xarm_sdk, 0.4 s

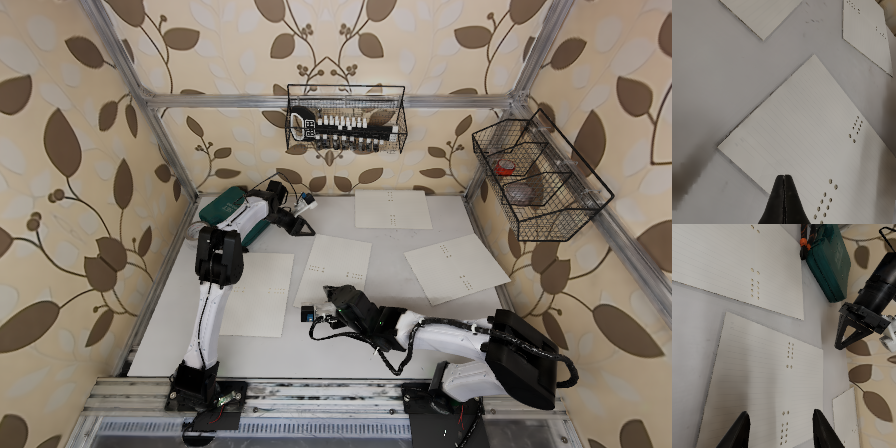R 226 -5 127, 65 53 -54, 67 -5 74, 42. L 490 58 71, -2 -76 -65, -77 -40 49, 0. Camera -142 -38 884, 64 1 -77, 1 -100 -1
right.set_servo_cartesian([225.8, -5.2, 126.5, 126.1, -22.9, 113.6])
right.set_gripper_position(385)
left.set_servo_cartesian([489.8, 57.9, 71.2, 142.7, -35.4, -38.5])
left.set_gripper_position(0)

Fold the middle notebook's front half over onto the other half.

right.set_servo_cartesian([238.7, -27.9, 124.1, 124.6, -19.7, 107.1])
left.set_servo_cartesian([491.1, 58.3, 65.2, 142.6, -35.3, -38.3])
